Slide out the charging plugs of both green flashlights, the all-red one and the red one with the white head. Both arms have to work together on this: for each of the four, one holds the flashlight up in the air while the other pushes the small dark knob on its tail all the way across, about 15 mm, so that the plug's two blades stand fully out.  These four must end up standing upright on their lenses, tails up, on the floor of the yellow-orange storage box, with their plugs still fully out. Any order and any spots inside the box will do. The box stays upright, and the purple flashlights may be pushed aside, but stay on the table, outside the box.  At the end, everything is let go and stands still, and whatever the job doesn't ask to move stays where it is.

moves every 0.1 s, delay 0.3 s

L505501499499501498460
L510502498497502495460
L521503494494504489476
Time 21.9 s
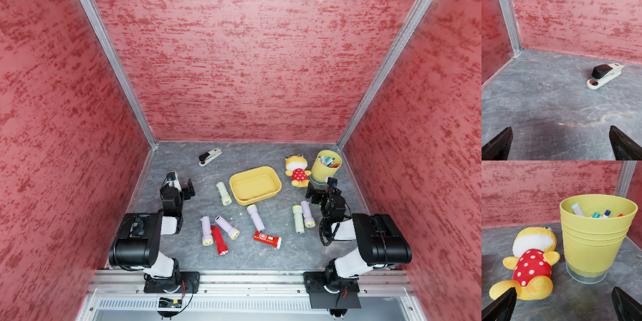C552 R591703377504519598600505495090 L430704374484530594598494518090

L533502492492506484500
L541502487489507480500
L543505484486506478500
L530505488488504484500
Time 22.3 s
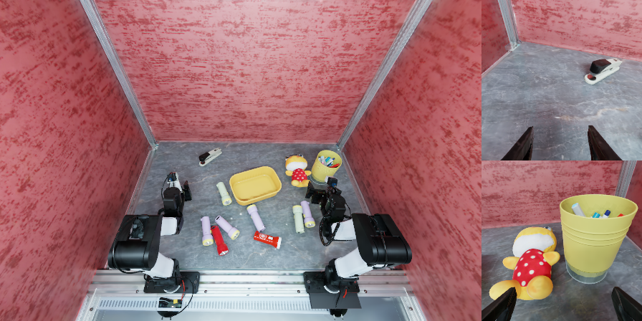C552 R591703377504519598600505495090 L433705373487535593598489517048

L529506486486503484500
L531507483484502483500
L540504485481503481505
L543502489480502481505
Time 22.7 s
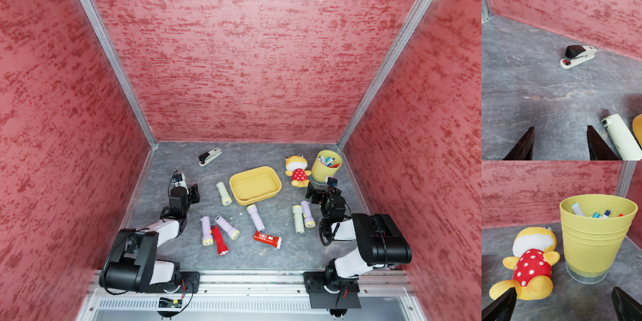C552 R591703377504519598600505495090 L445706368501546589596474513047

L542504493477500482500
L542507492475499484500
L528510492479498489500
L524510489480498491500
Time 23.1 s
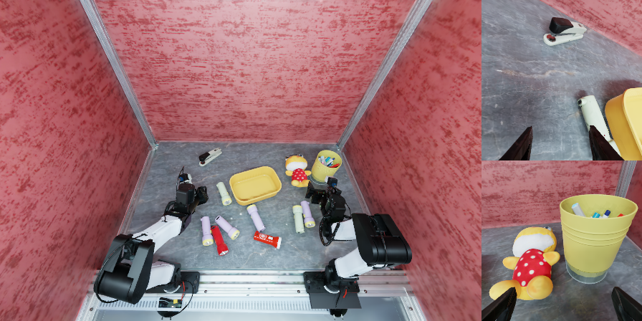C552 R591703377504519598600505495090 L457705365513558580590460515051

L521509488481497492500
L524505490482498493500
L518502493487498495500
L514505495489498496500
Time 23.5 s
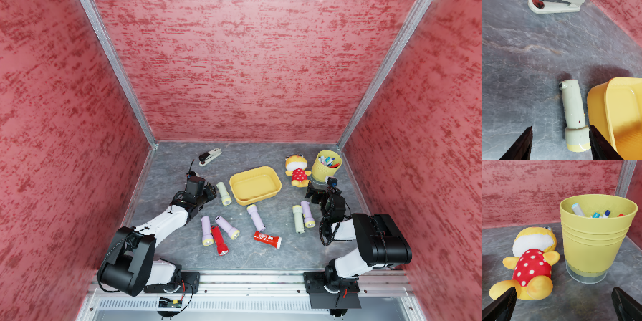C552 R591703377504519598600505495090 L466706364520571568585453524051

L512507496491498497500
L513507499492499498500
L513504500494499498500
L511501501495499498500
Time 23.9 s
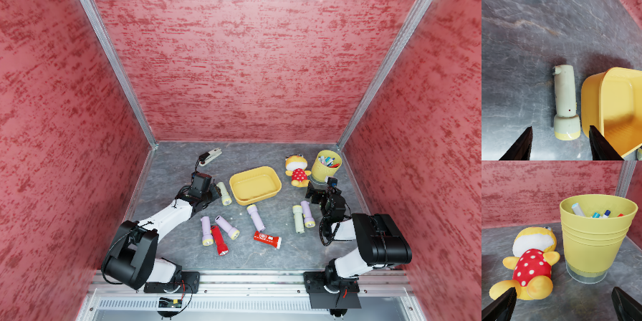C552 R591703377504519598600505495090 L472707362523577559582452531051

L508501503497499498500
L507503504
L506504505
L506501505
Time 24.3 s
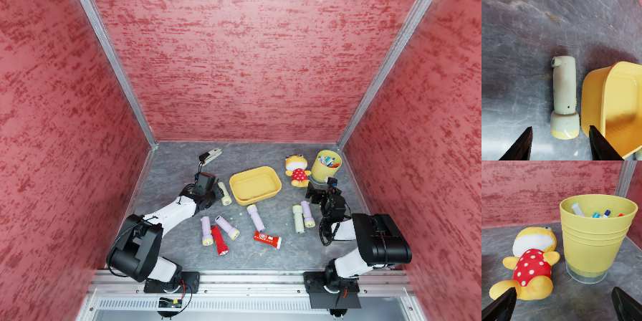C552 R591703377504519598600505495090 L475709362524580554581452535051

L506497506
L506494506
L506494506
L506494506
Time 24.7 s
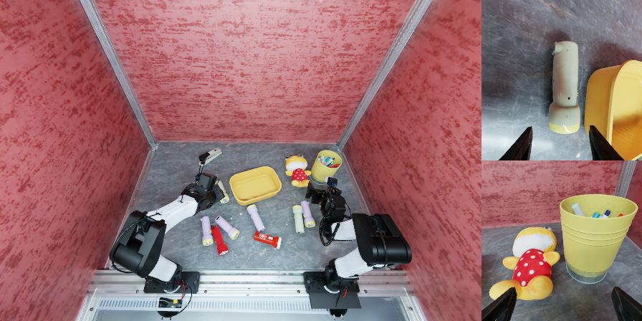C552 R591703377504519598600505495090 L475712362524582552580453537051

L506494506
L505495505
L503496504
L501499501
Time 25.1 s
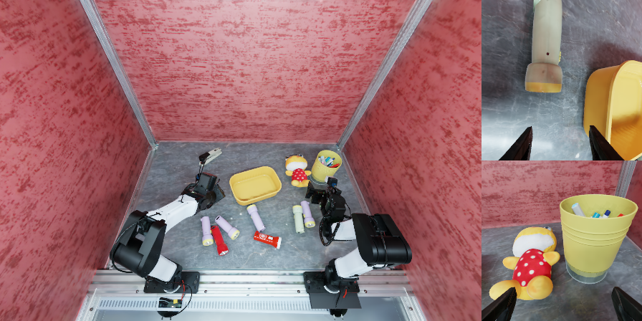C552 R591703377504519598600505495090 L476711362524582552580453537051

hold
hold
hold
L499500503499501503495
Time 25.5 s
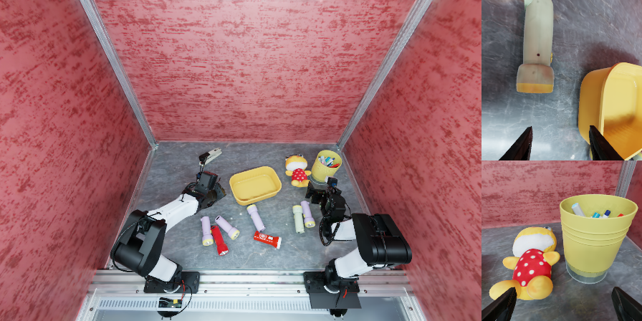C552 R591703377504519598600505495090 L477710363525581553580452536051

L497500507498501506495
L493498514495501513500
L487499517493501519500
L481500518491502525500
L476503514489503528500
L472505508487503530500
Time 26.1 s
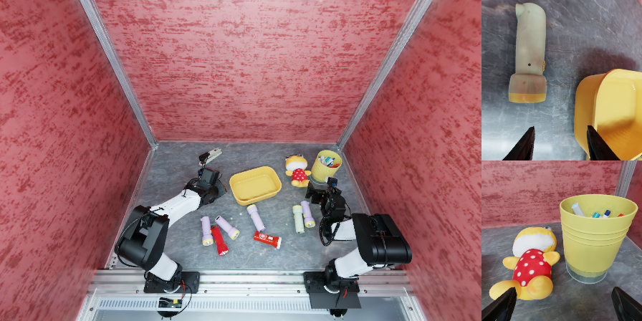C552 R591703377504519598600505495090 L478708368522582553582455535047

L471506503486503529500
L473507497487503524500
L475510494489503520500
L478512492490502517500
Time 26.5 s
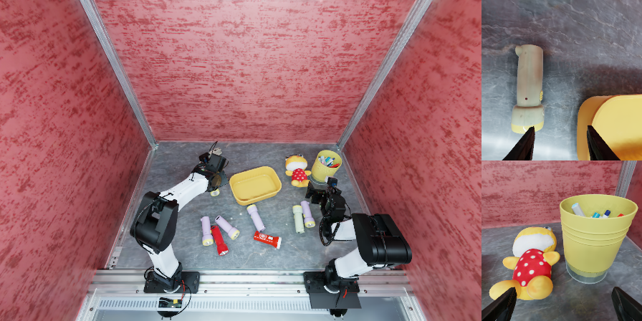C552 R591703377504519598600505495090 L476706378506587548590475535047

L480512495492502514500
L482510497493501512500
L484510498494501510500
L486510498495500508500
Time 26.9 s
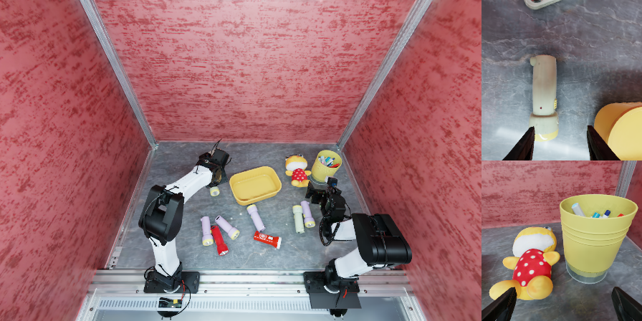C552 R591703377504519598600505495090 L472707380494591542594491534047

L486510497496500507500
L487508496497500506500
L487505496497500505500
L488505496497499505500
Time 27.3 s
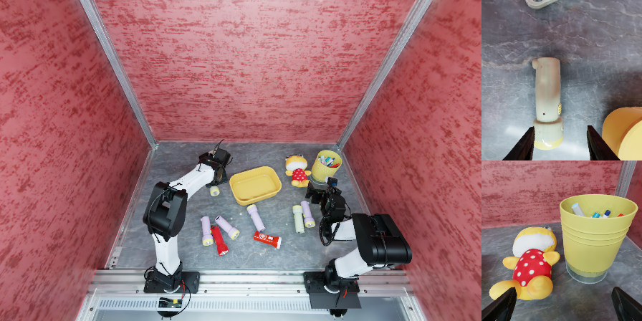C552 R591703377504519598600505495090 L471710380490591539595497532047

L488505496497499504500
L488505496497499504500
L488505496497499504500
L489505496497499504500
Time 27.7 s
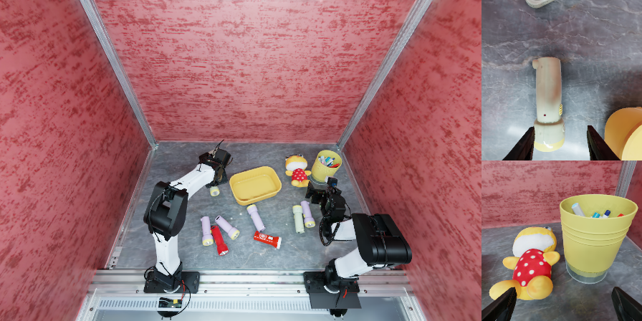C552 R591703377504519598600505495090 L471710381489592539595498532047

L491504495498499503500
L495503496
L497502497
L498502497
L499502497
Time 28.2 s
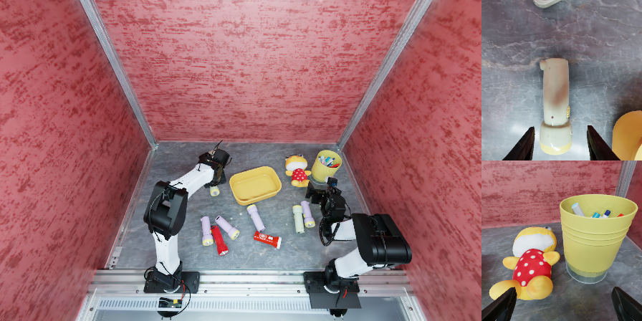C552 R591703377504519598600505495090 L469711380486592538595501533047

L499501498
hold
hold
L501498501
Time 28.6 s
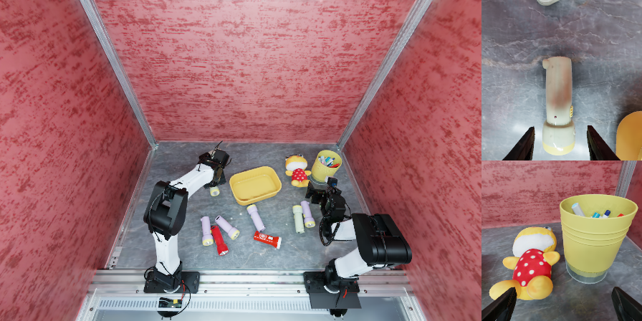C552 R591703377504519598600505495090 L468712380485592537595502533047

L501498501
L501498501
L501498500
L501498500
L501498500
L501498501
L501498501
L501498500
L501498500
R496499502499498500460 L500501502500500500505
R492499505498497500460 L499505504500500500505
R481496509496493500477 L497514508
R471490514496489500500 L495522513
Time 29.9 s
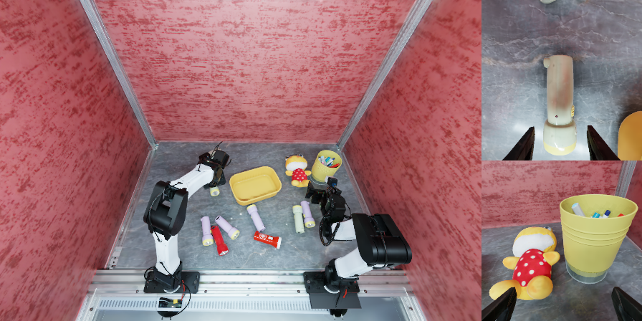C552 R591703377504519598600505495080 L468712379485592536595502533048

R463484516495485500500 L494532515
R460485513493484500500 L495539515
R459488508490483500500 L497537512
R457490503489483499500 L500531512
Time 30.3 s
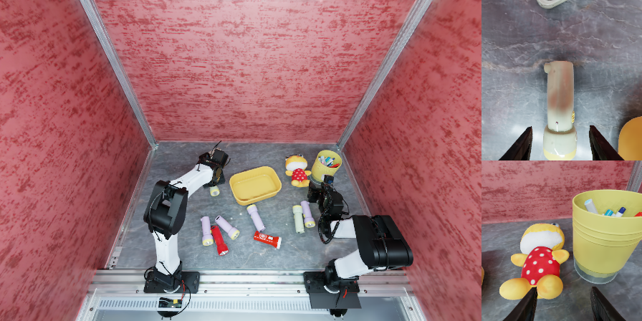C552 R585702379498523597600505501048 L467713381485591538594501534051

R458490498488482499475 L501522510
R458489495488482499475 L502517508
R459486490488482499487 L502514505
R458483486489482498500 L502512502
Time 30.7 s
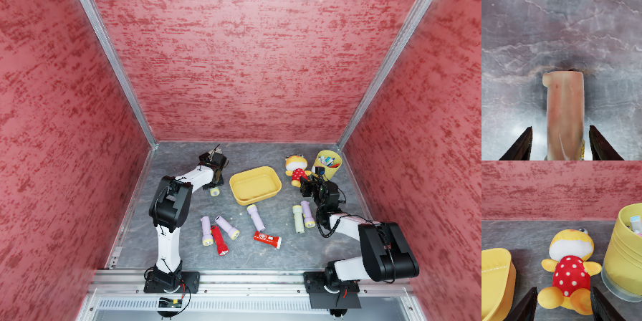C552 R572697382482529594598507516042 L465722384484592536594503534051

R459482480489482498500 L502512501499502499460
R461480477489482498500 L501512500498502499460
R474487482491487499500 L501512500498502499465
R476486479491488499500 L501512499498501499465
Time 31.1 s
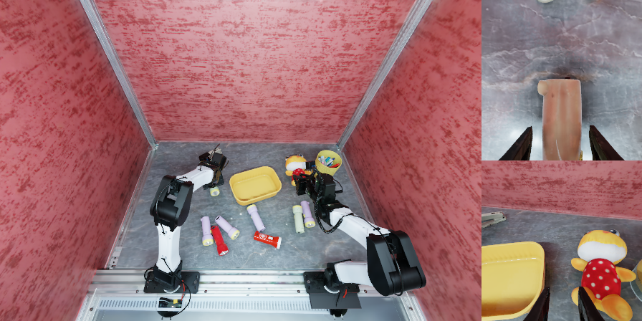C552 R559692379467538586594509532024 L465723386485591538594502534044

R475485475491487499500 L501512499498501500465
R478484478494488499500 L501512499
R477478475495487500500 L500505499
R477478472493487499500 L500498499
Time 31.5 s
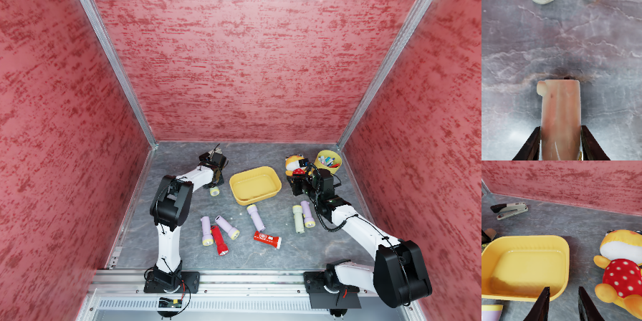C552 R551687373456546577589513543024 L465723386485591539594501533036

R480482476494489499500 L500498499
R480482479494488499500 L501483499
R481487479493488499500 L502468498
R481488482493489499500 L502463499
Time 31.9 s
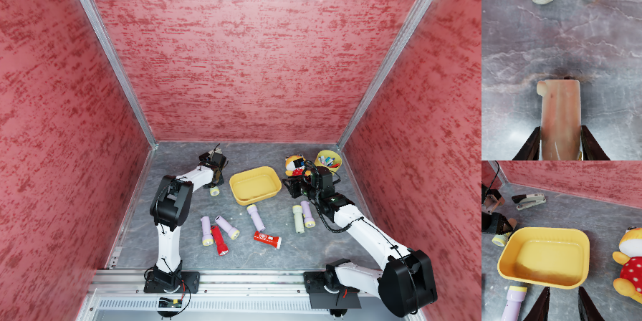C552 R544682365448551569584516552024 L465723386485591539595501532036

R478489483492488499500 L507454496503504499490
R478491484491488499500 L511447490505507498490
R480494485491489498500 L513446488507508498490
R480494483491489498500 L518447482509511497490
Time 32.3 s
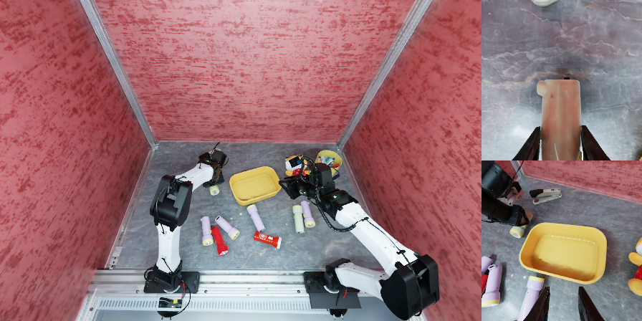C552 R538678360442555560579519559024 L465720386485592535595503532036

R480494482490489498500 L524454475510515497490
R480493483491489499500 L524462473509516497490
R480492481490488499500 L526459475512517496490
R480492478489488498500 L526456477515518495490
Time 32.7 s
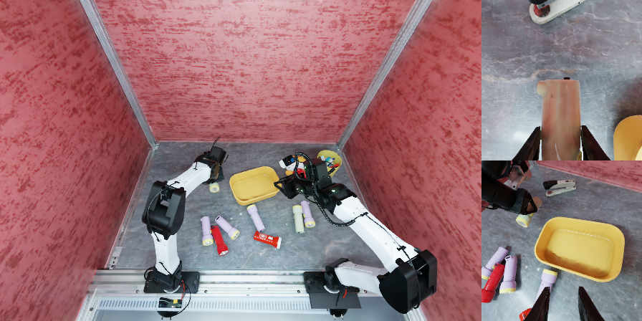C552 R533675356438560550573523564024 L467708382489591541597500526036

R482492479490489498500 L524459480515516495490
R482491477490488498500 L525459478516517495490
R483492474489488498500 L525460477517518494490
R485493477490489499500 L522465479515516495490
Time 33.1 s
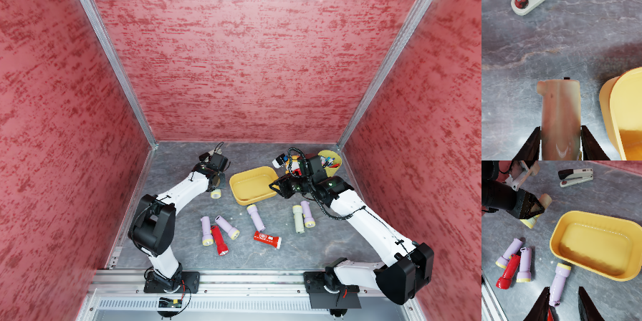C552 R527672351434565539568528568024 L473702371498588547600497509036

R485492474489488499500 L521464477516517494490
R484491471488488498500 L522463476518519493490
R486492475490489498500 L519469478516516494490
R486491471489488498500 L520467476518517494490
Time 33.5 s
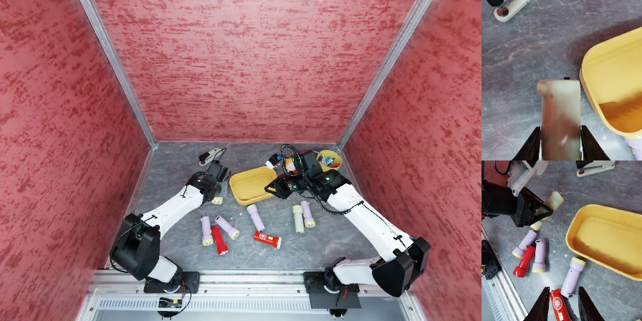C552 R522669345432568527562533572024 L477696362509583555600494493036

R487491468487487498500 L521467474519519493490
R489492473489489498500 L517472479516515494490
R489490469488489498500 L519470480517517493490
R490489464486488498500 L523469480519518492490
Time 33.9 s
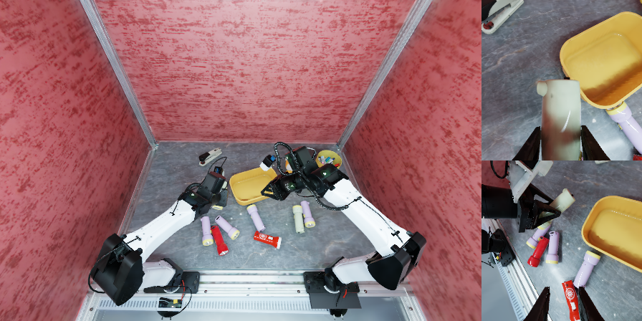C552 R518666338432572514556538574024 L480693352521576561597493476036

R488486460484486498500 L528471475521522492490
R489486457483486497500 L531468474523523491490
R490493459485488497500 L532464477524523491490
R490500462486490497500 L532463477524523490490
